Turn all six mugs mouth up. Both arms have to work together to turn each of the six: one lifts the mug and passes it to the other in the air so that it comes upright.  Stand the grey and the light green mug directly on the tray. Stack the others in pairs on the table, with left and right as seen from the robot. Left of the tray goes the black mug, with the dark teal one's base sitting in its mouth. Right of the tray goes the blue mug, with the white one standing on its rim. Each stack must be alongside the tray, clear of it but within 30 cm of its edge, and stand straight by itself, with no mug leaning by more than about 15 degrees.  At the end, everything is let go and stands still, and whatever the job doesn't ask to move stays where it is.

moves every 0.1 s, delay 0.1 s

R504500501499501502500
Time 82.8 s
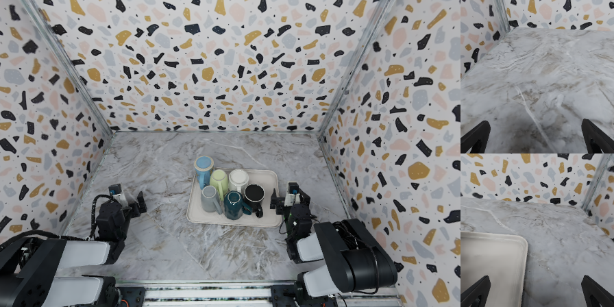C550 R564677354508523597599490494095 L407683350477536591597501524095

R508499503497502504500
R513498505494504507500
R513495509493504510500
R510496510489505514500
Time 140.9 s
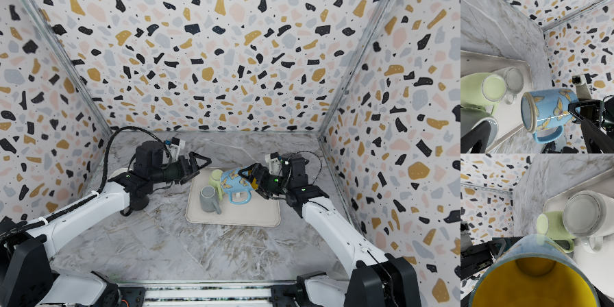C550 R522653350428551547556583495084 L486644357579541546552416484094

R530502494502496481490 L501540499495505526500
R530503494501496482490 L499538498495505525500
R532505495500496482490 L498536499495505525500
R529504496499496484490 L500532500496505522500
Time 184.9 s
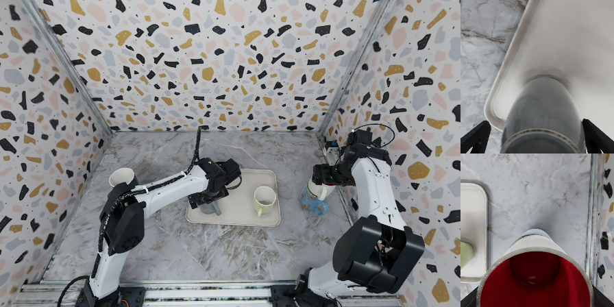C550 R594656352500594534600500500083 L484683346480595525590507544094

R499504500 L505499504502500497500
R499504500 L503499502
R499504500 L502498501
R500502499 L502498501
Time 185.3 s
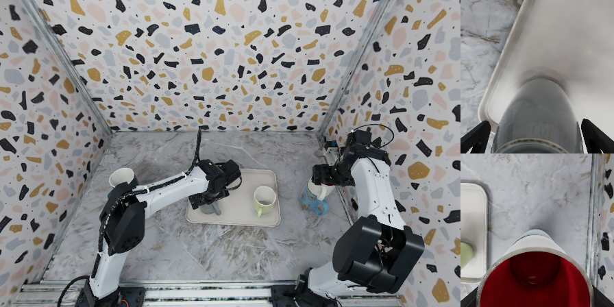C550 R593657352499594534600500501083 L485684347481595526590505544094

R500501499499500499514 L502497501501499499460
R500501498498500499511 L502497500501500499460
R500501498498500500511 L500497500500500500460
R501501497 L500497500500499500460
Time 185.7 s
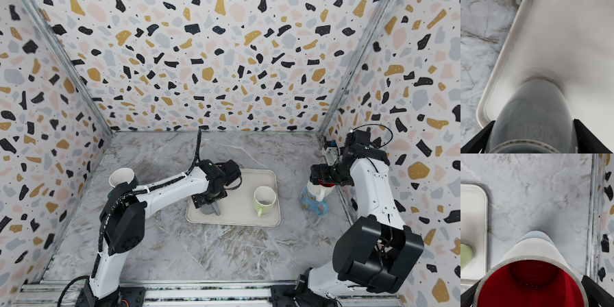C550 R593657353500594535600500501093 L485684347482595527590505544076

R501501497 L500497500500499500460
R501501497 L500497500500500500460
R501492497 L500491500
R500483498 L501484501
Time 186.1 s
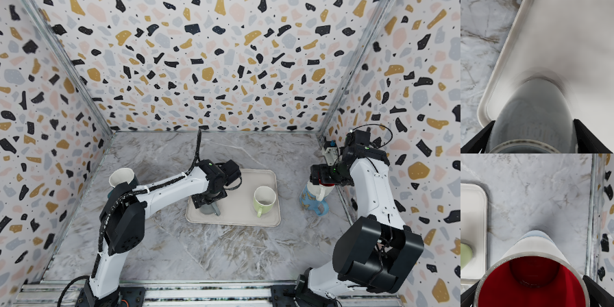C550 R593657353500594534600500501093 L485684347482595526590505544076

R496468499500501502500 L501473501501500496490
R491460497500501504500 L500465500502500493490
R473461493501502511500 L499461497503500488490
R456465490501503519500 L499455497504501483490
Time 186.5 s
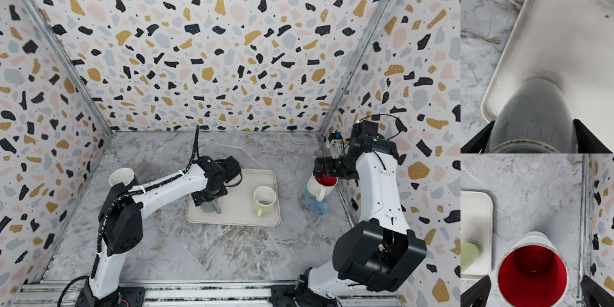C550 R593645353501593537600499501093 L486678347485595527590502544076

R445478488501503524500 L499456499505501480490
R443480487503504525500 L500464501505502479490
R452482489504504522500 L503476502504502482490
R452487489504504522500 L507480503504503481490
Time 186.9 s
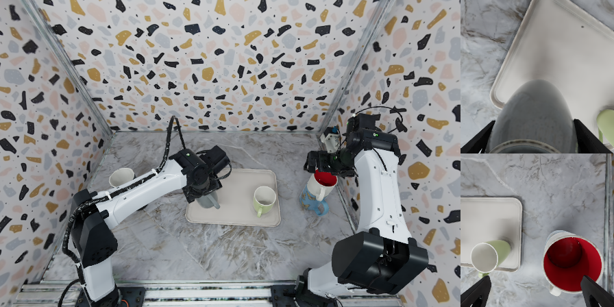C550 R580638351486591540599516499093 L483665345500595530589486544076

R451494491504503523500 L510480504505504479490
R455497494503503521500 L510480506506504480490
R454495497505503522500 L511476507508504478490
R454493499507503523500 L513474508509504477490
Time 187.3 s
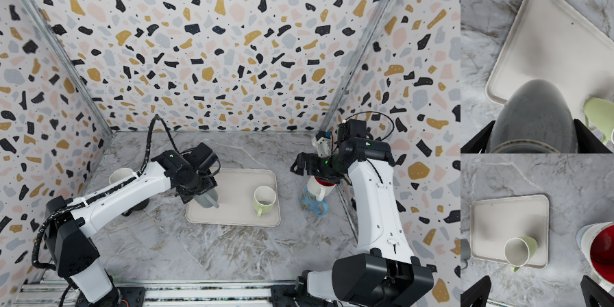C550 R567637347471586542594533497093 L482661343515594531586473543076

R458494499506502521500 L513477508509504478490
R456493499507502522500 L514477509509504477490
R454494501507502523500 L515476510510504475490
R459495500506501521500 L515478510510504478490
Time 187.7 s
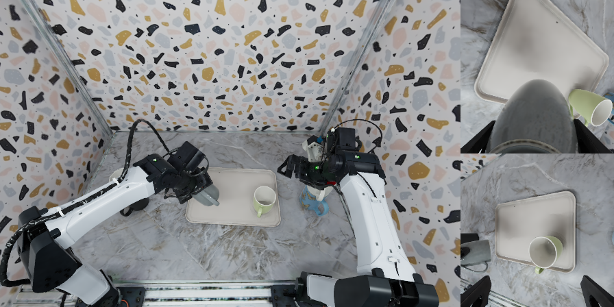C550 R554638345457578545587550496093 L482658343530589534581458541076

R458494500507501522500 L515475511511505476490
R457493501508501524500 L517472512513505473490
R464494501507500520500 L516474512512505476490
R463491501507500522500 L516472512513505474490
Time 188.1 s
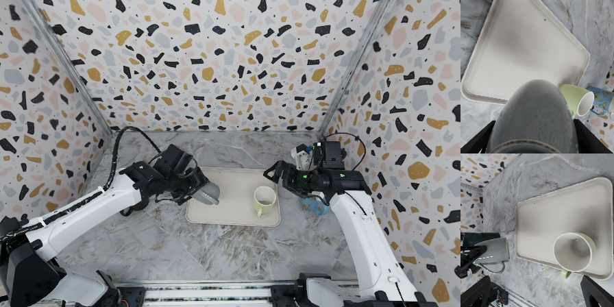C550 R542641342444568547576565496093 L481657342544582536573444539076

R461490502508500525500 L518469513515506472490
R456494497507498528500 L517470512515506469490
R456491497507498530500 L517467512516506467490
R459484499507498530500 L518463513517507465490
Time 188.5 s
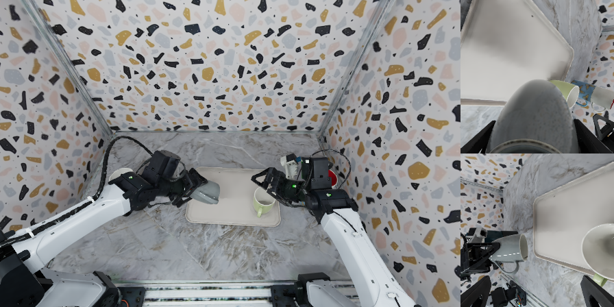C550 R531645339432555548561579497093 L481657342558572539562430535076

R462481499507497531500 L518460512518507464490
R465477498507496531500 L517457512519508463490
R467476497507495531500 L516453511520509463490
R470473495506493529500 L515450510521511465490
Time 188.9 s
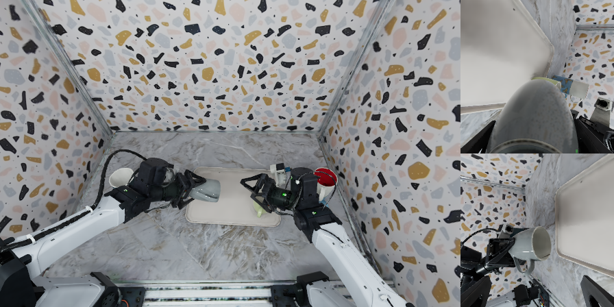C550 R520648337420536547539592496093 L482657343574553542544416531076

R474471495506492527500 L513447508521511467490
R479472496505492522500 L513448505521511471490
R482476495505492518500 L511454503519511476490
R485478494505492514500 L509461502517510481490
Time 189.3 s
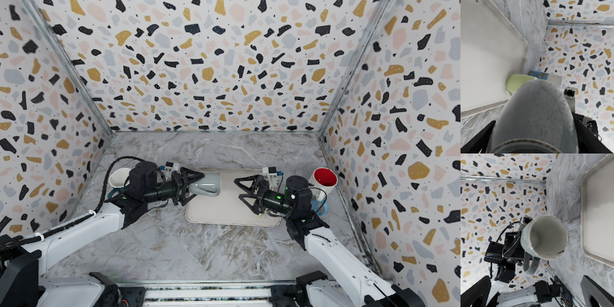C550 R513645336411517543518598497093 L483651345585531542523405522076

R487482493504493512500 L507467501516509484490
R488485493503493510500 L505470500515508486490
R489488493502493509500 L504472499515508487490
R489489493502493508500 L503473500515508488490
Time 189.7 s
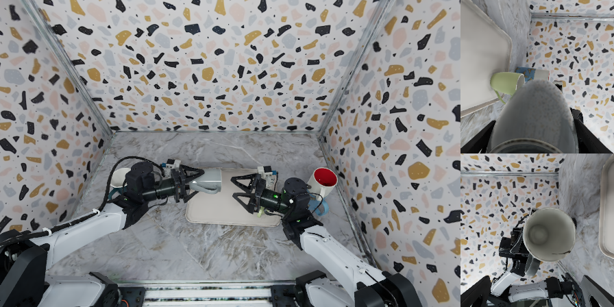C550 R509642336408508539508600497093 L484647346590519539513402516076

R492491493502494507500 L503475500514507489490
R494492494503495505500 L503478499513506491490
R497493495503497503500 L502480498511505493490
R498495495504497502500 L502482498511504494490
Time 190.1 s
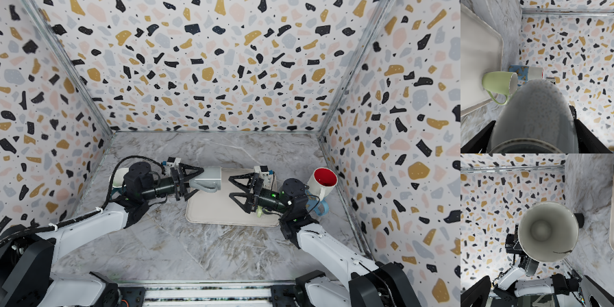C550 R507641335406504535503600496093 L485645346592512537508401512076

R498496495503498502500 L501483499510503495490
R498496495503498502500 L501484499510503495490
R499497496502498501500 L501485500509502495490
R499498498 L501486500509502496490
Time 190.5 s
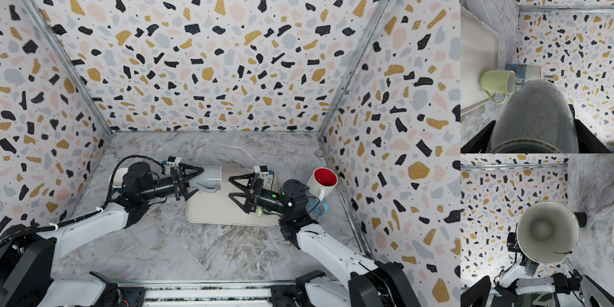C550 R507640334406502534501600498093 L485644346593510535507401510076

L501487501508501497490
L500488501506500497490
L500491501505500498490
L500495501503499499490
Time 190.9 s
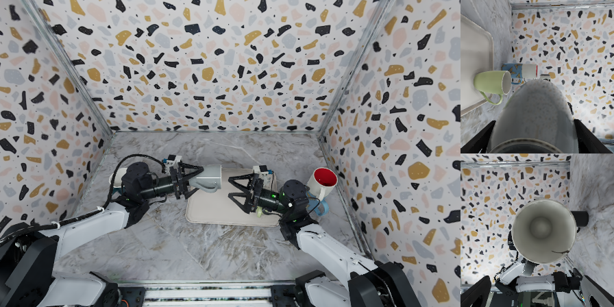C550 R507639334406501533501600499093 L485642345594506534505400506076

L500498501
hold
hold
hold
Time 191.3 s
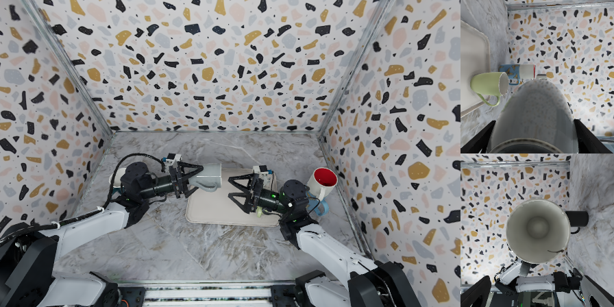C550 R507639334406501533501600499093 L485640346594504534503400503076

R490501501
R480501502
R472500507
R470494516503504501500
R474488527505506502500
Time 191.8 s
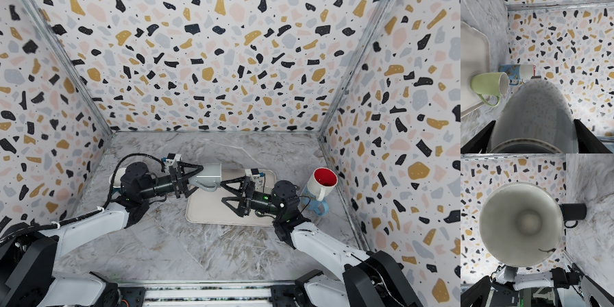C550 R500643332404504528503600495093 L485640346594504535503400503076

R478486533506506502500
R487486538506506502500
R492486539506505502500
R497488527505504502500
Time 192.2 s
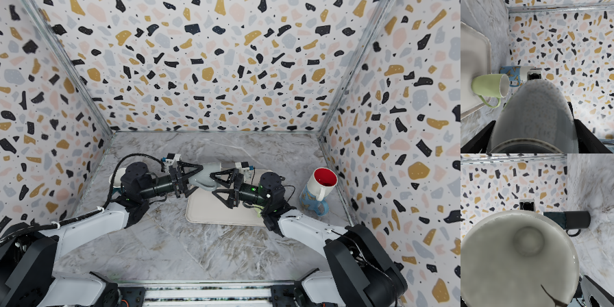C550 R493643339405504530503600495093 L485641346593504536504400503076

R500490517504503501500
R503491509504503501500
R502490508504503501500
R502490507504503501500
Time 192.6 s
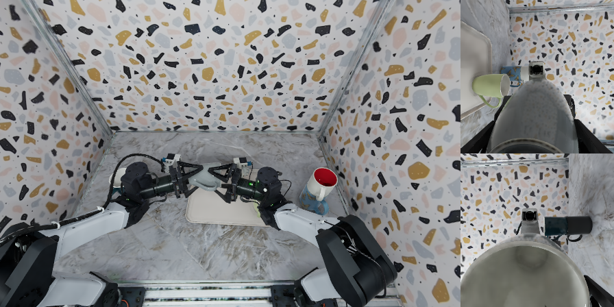C550 R491642344405503531502600496093 L485641346593505536504400503076

R502490507504503501500
R502492507503502501460
R502494505503502501460
R501497503502501500460
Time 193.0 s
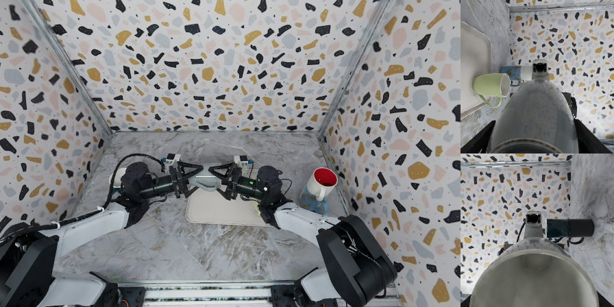C550 R491641345405502532502600498080 L485641346593505536504400503076

R501497503501501500460
R501497503501501500460
R501497503 L500499499500501500519
R501497502 L500500499500501500519
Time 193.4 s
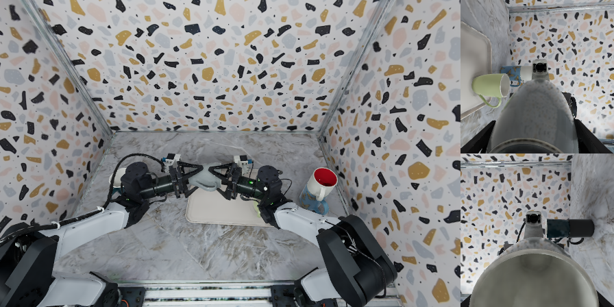C550 R491641345405502532502600499080 L485641346593505536504400503076

R501498502 L500500499500501500518
R499496499
R498495497 L500502501
R498495497 L500502501
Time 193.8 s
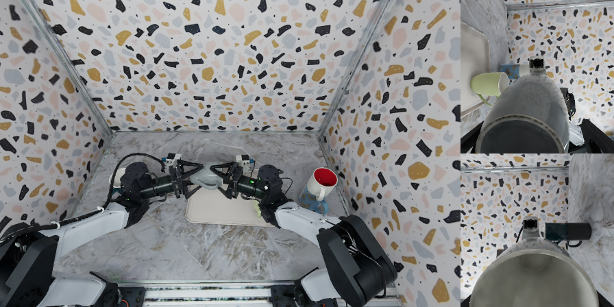C550 R492641347406503535503600498080 L485640346594504534503400502094

R498496497 L500502501
R508496497 L487502501
R519496497 L475502501
R518500497501500497490 L465498492499499500500
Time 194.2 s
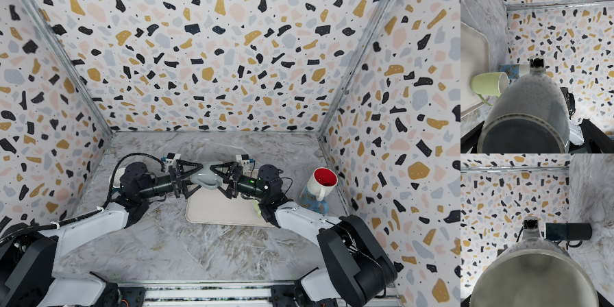C550 R493641347406503534503600498080 L484639346594503535503400501094

R513504495500501492490 L463497482
R504508490499501490490 L472499476496501500500
R501516490498501484490 L482496472496502499500
R500519493498503480490 L489498471494502499500
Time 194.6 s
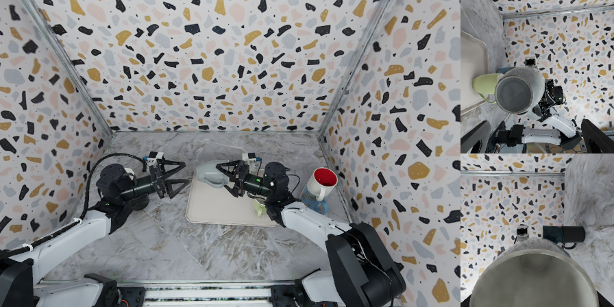C550 R498641348407507537507600499080 L473634343593500538501400497094

R502521496499504476490 L493501474492502500500
R504523496499504473490 L493502480492501500500
R507527496498503471490 L495509490491500500500
R508530495497502470490 L497517497490500501500
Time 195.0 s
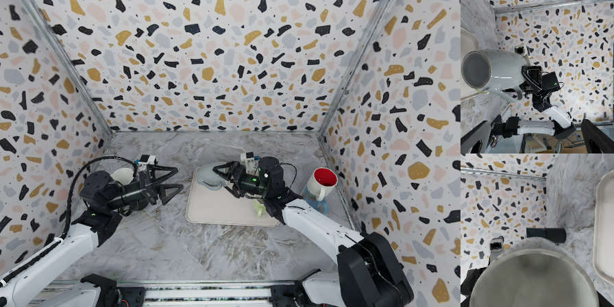C550 R497644348411524540525597499080 L470628334593497535499400494094

R510531494496501470490 L499519501490500501500
R511531492496500470490 L499517502491500501500
R512533493495500470490 L499515502492499501500
R513536493494499470490 L499515503493499501500
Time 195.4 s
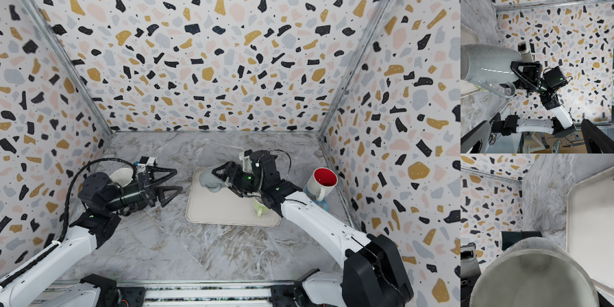C550 R498649349424548543553585498080 L470628333594498535499400497094

R514537493493499469490 L499513503494499501500
R515536492493499469490 L499509503496499501500
R516533492494499470490 L499505502
R517532491494499470490 L500502501
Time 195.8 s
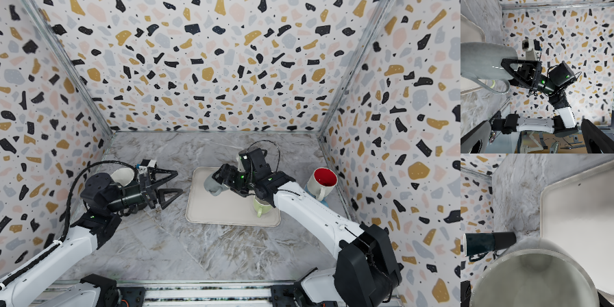C550 R500655350437566541571570496080 L470631333593500536500400502094

R518531492494499470490
R518530492494499469490
R519529492494499469490
R520528492494499469490
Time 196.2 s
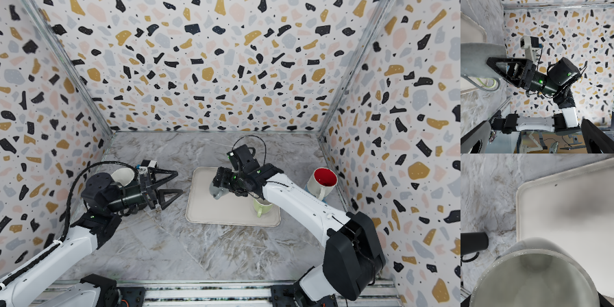C550 R502662350458582539588547496080 L470632333593501536500400503094

R519523491495499476490
R520521490495499477490
R519519490495499479490
R517517491496499479490
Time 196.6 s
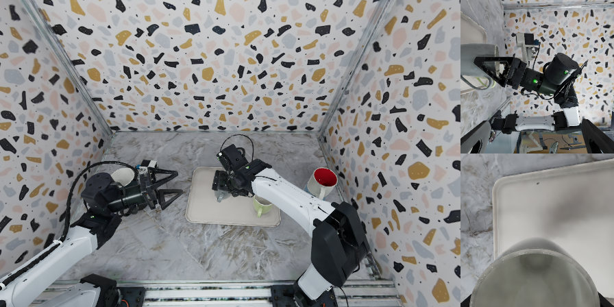C550 R504666351476590537596528497080 L470632333593501536500400503094

R515515491496499483490
R516515489495498482490
R517515490495497480490
R516516491495496478490
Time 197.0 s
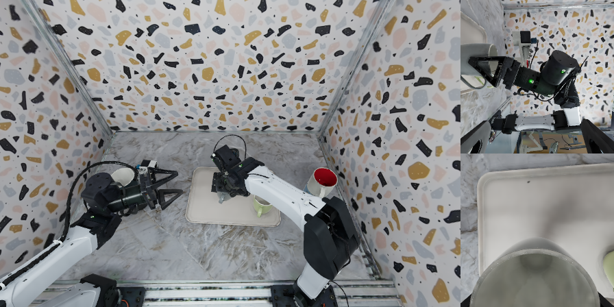C550 R505669351486592536599516498080 L470632333593501536500400503094

R516515489495497481490
R517513488495499485490
R517509488495500489490
R515507489496501491490
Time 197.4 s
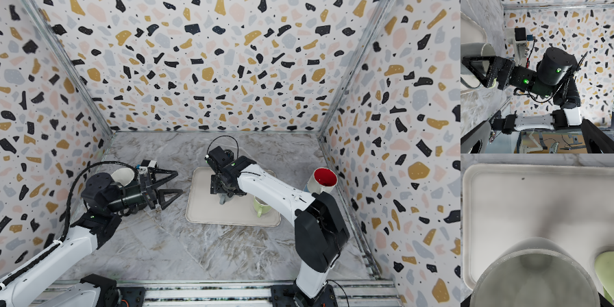C550 R506671351494593535600505502080 L470632333593501536500400503094

R514507489496501492490
R513507490496501492490
R512507490496500493490
R509506492496500495490
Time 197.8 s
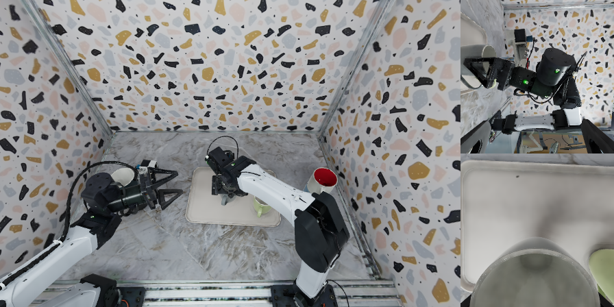C550 R507671350498594535600502501080 L470632333593501536500400503094

R505505494497500497490
R503504496
R501503498
hold
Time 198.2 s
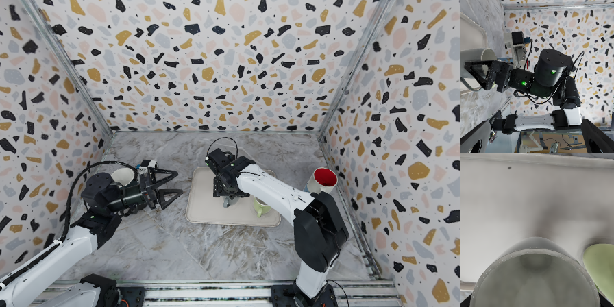C550 R509672349501595532600498501080 L470632333593501536500400503094

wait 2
R500506500
R500511500
R500517500
R499520500501500501490
R498519501
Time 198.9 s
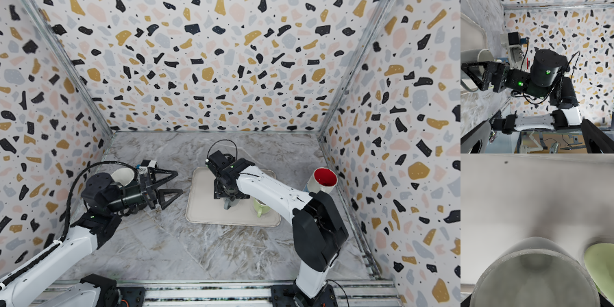C550 R510675348502595531600497501080 L470632333593501536500400503094

R497516503503500502490
R496510504503500503490
R496506505503500503490
R497503504502500502490
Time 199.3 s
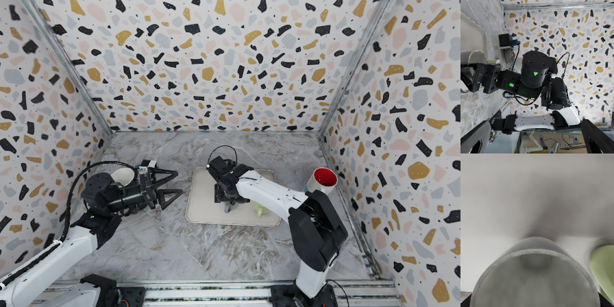C550 R510680347502595531600497501080 L470632333593501536500400503094

R497501504
R498501503501500501515
R499502502501500501515
R499501502501500501514
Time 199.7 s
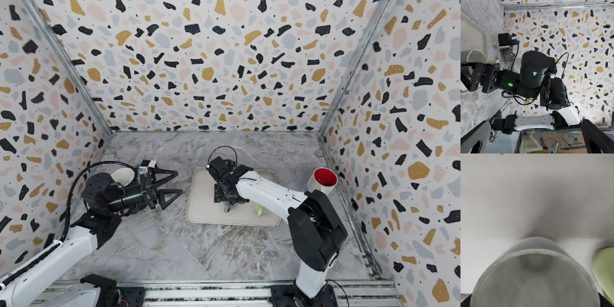C550 R509681348501595533600498501087 L470632333593501536500400503094

hold
R502502498
R502503497
R502493497
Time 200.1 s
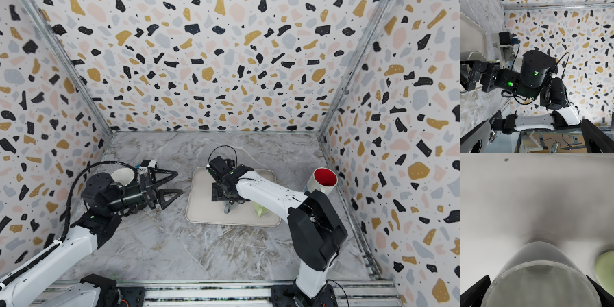C550 R509680349500594534600499501093 L470632333593501536500400503094

R502483497
R501468494
R499455493
R499451488
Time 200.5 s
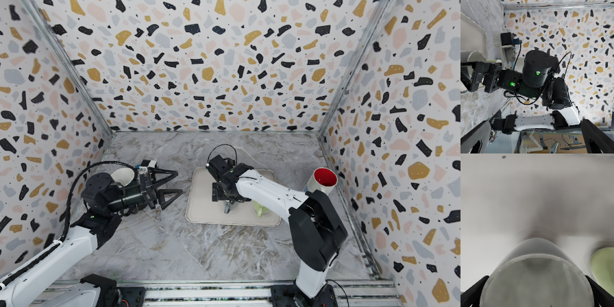C550 R509679348502595532600498501093 L470632333593501536500400503094

R501453483
R504463481
R505472482
R504481487
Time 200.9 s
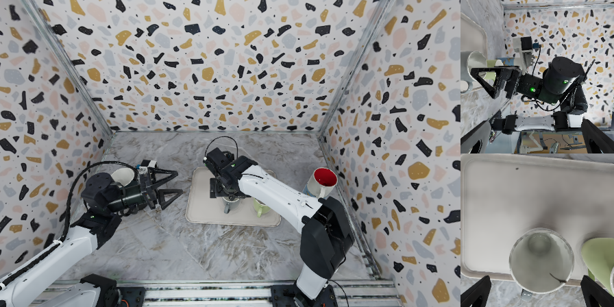C550 R508666345500594533600499504093 L470632333593501536500400503094

R503486492
R502488496501503501500
R501487498502502502500
R500487499502502502500
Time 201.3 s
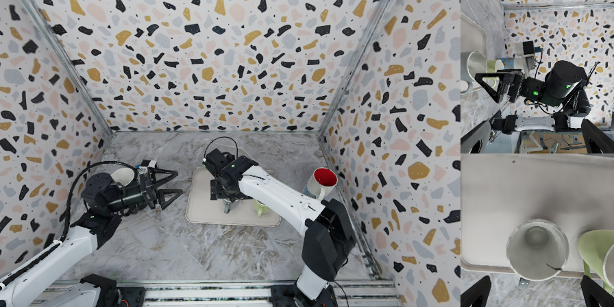C550 R509665343502595532600497503093 L470632333593501536500400503094

R500487499502502502500
R499489500502502502500
R499492500
R500497500
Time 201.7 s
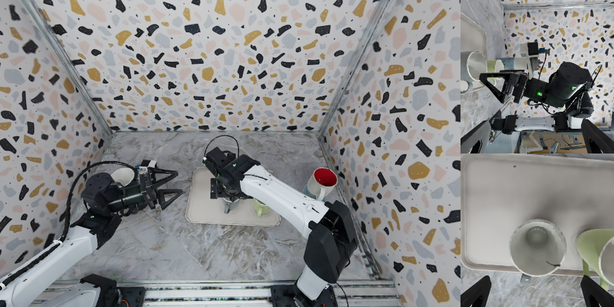C550 R509663343501594533600499502093 L470632333593501536500400503094

hold
hold
hold
hold
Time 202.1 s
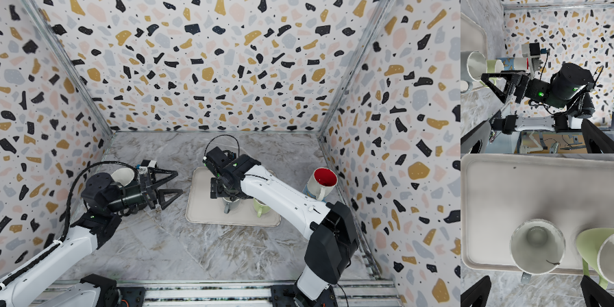C550 R509662342501594533600499501093 L470632333593501536500400503094

hold
hold
hold
hold
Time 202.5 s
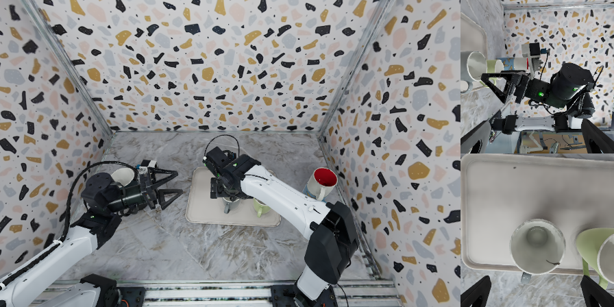C550 R509662342501594533600499501093 L470632333593501536500400503094

hold
hold
hold
hold
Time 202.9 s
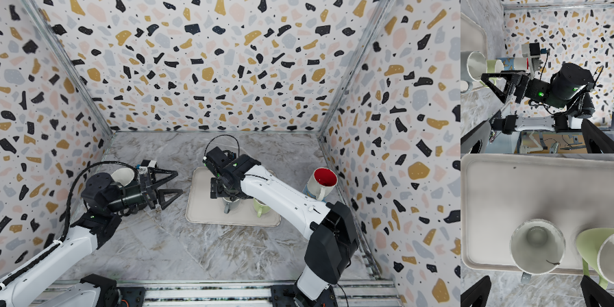C550 R509662342501594533600499501093 L470632333593501536500400503094

hold
hold
hold
hold
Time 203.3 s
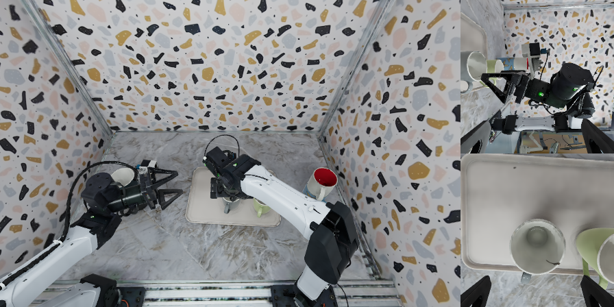C550 R509662342501594533600499501093 L470632333593501536500400503094

done
